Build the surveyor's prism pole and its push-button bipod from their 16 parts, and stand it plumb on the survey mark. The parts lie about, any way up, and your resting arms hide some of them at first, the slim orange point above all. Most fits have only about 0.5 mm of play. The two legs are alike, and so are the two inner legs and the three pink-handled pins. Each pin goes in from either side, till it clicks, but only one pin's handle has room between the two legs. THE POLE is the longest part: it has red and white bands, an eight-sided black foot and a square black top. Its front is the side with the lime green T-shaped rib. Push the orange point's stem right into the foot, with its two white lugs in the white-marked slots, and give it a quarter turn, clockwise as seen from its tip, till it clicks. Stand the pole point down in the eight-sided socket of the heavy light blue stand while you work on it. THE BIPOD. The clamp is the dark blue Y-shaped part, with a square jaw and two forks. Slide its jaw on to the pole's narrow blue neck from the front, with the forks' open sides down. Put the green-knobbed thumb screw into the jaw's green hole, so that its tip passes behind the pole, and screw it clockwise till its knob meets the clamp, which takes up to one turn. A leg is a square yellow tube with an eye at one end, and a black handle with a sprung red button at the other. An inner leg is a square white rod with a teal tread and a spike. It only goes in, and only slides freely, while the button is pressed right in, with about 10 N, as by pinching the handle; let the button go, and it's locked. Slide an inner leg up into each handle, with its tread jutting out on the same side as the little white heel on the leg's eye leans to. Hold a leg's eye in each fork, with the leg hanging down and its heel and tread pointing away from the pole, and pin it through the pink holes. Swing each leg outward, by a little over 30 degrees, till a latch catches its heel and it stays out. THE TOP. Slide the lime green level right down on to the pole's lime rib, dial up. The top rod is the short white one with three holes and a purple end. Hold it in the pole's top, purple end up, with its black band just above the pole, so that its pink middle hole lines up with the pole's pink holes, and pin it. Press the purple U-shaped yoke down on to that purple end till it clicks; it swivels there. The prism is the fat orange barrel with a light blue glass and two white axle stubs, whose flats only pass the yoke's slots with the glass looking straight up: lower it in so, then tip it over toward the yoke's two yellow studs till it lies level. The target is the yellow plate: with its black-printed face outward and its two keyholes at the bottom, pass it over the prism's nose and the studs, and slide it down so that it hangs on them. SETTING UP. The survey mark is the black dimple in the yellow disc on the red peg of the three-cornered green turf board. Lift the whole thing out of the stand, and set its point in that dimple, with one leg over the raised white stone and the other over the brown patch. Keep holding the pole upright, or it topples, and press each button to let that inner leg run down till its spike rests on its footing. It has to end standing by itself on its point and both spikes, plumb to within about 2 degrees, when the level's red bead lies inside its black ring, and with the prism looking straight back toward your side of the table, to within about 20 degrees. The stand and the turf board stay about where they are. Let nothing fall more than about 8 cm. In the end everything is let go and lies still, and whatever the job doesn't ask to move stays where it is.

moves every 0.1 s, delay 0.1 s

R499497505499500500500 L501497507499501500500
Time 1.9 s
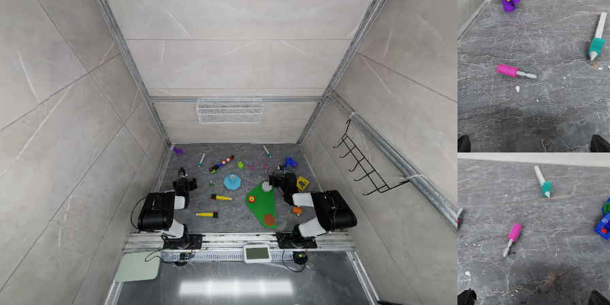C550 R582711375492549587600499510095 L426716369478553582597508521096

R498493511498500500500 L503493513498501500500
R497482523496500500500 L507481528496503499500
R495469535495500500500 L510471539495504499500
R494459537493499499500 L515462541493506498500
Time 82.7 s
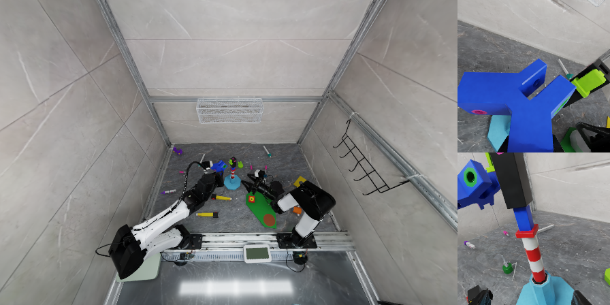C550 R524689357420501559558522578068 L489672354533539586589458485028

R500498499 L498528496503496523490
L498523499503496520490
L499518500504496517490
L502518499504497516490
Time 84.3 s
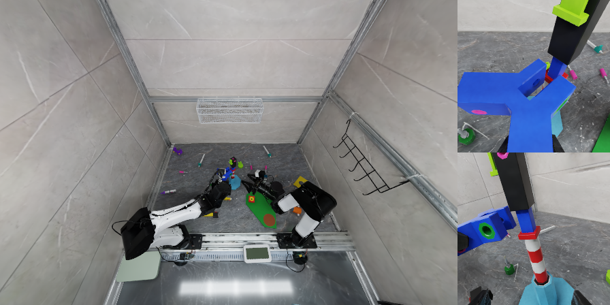C550 R524689357420501559558522578068 L495683352521542588598490482028

L500500504
L500499502
hold
hold
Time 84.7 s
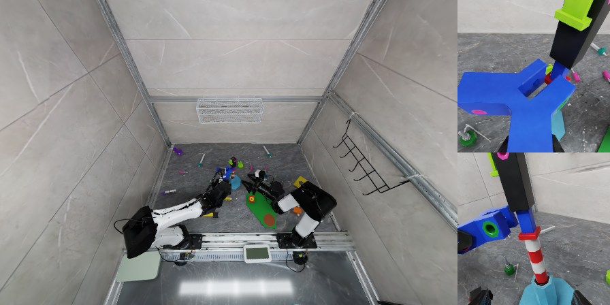C550 R524689357420501559558522578068 L495682353519542589598491484028

hold
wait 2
L501501500
L501501501
L502501502499499500490
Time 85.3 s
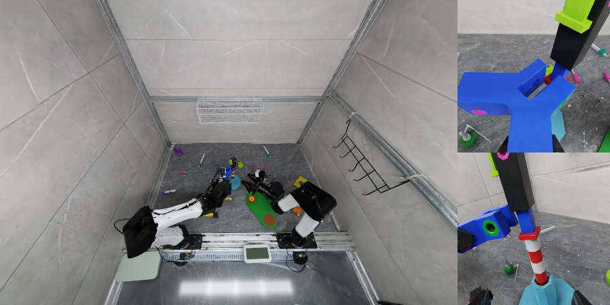C550 R524689357420501559558522578068 L495682353518542589598491484028

L503502502
L502502502500498500490
L501503501
L500502501
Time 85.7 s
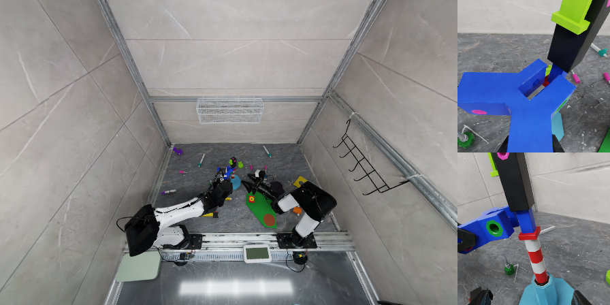C550 R524689357420501559558522578068 L496683354517542589598491485028

hold
L499498501
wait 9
L500500500
L501500500
L502500501
L502500501
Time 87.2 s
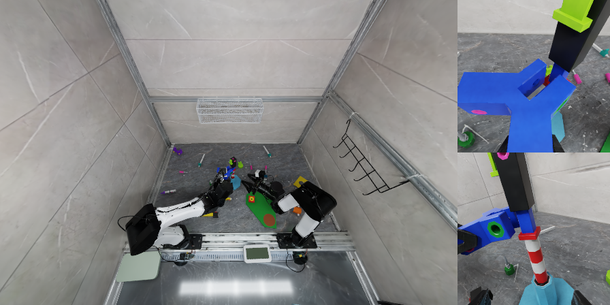C550 R524689357420501559558522578068 L496683354517542589599491486028

L503501502
L504502502
L504503503
L504503503
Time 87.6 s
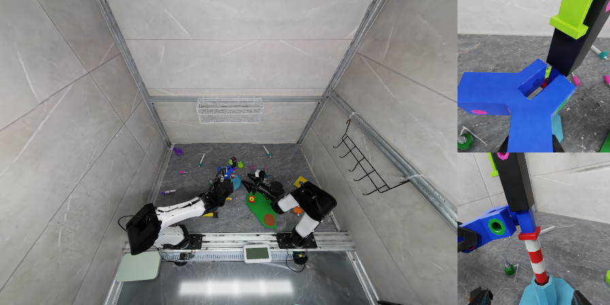C550 R524689357420501559558522578068 L497682355517541589599490486028

L504503502
L503503502
L502503502
L502503501
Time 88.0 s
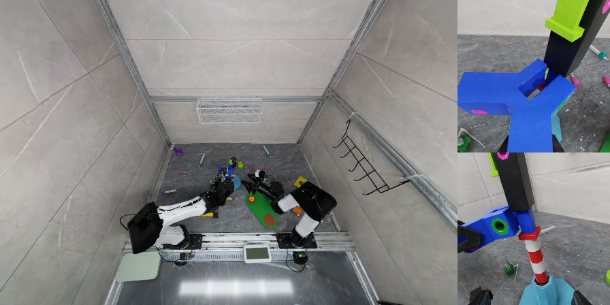C550 R524689357420501559558522578068 L498682355517541589599490486028

L501504501
L501504501
L501505501
L501505501
L501505500
L500504500
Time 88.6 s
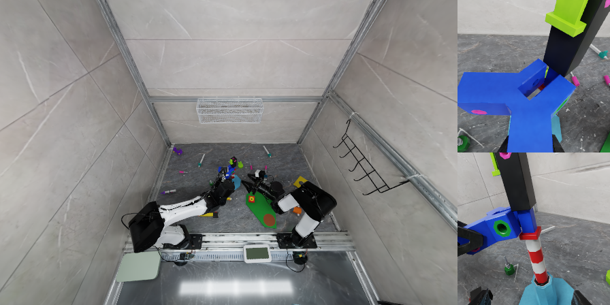C550 R524689357420501559558522578068 L498683356517542589599490486028

L500504500
L500504500
L499504500
L499504499
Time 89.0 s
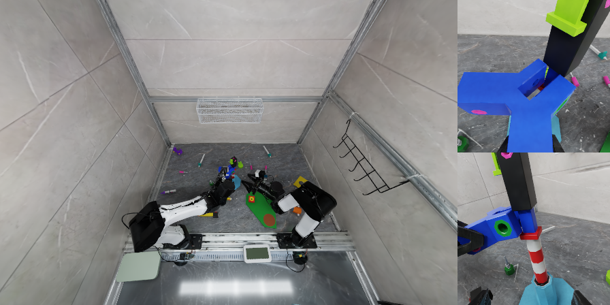C550 R524689357420501559558522578068 L498683356517541590599490486028

L499504499
L499504499
L499504499
L499504499
L499504499
L499504499
L499504499
L499504499
L499503499
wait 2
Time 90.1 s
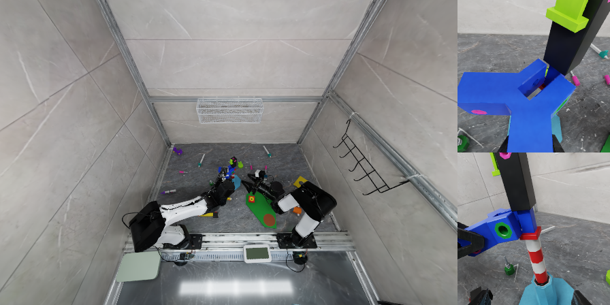C550 R524689357420501559558522578068 L498684356517542589599490486028

hold
L500500500
L500499500
L501499500498500502490
L501498500498500503490
L501497500497500504490
L500497500496500504490
L500497500496500505490
L501497500496500505490
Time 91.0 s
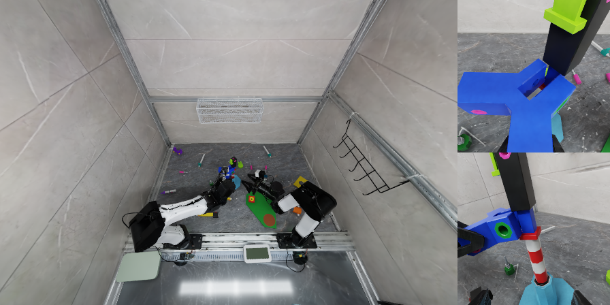C550 R524689357420501559558522578068 L498683356516544589599493486028

L501496500496500505490
L501496501496500505490
L500496501496500504490
L501496501496500504490
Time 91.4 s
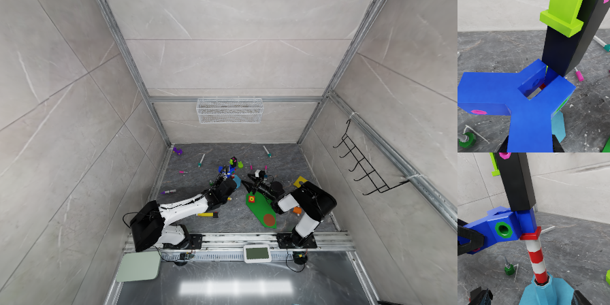C550 R524689357420501559558522578068 L498683356514547587599496486028

L502497501497500504490
L504497501497500503490
L504497501497500503490
L503497502497500503490
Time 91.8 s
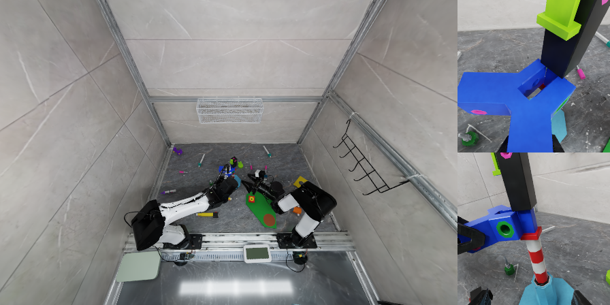C550 R524689357420501559558522578068 L499682356513548587599498486028

L503497502497500502490
L503497502498500502490
L504497502498500502490
L504497502498500502490
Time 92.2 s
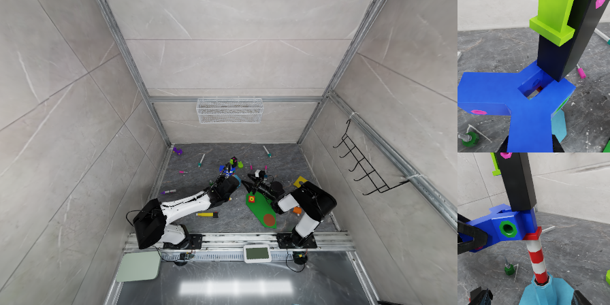C550 R524689357420501559558522578068 L500682357512550586599500486028

L503497501498500502490
L502498501498500502490
L501498500
L500498500
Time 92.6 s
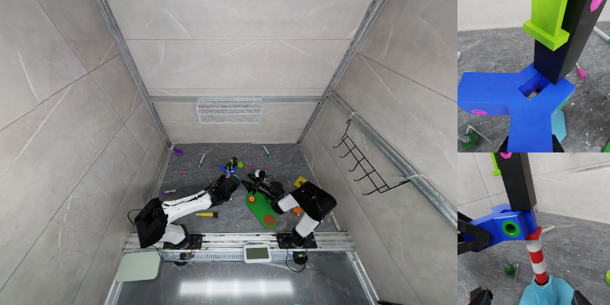C550 R524689357420501559558522578068 L500682357512550586599500486028

L500498500
L500498500
L501498500
hold
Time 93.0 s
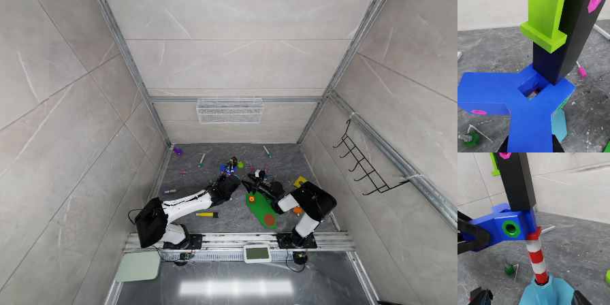C550 R524689357420501559558522578068 L500682357511551585599502486028

hold
hold
hold
hold
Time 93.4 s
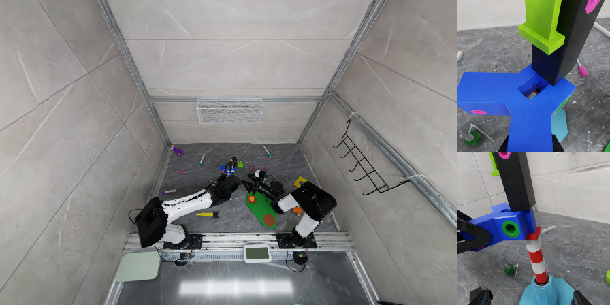C550 R524689357420501559558522578068 L500682357511552585599502486028

L501500501
hold
L503500502
L505500503
L506500504
L506500504
L506500504
L506500504
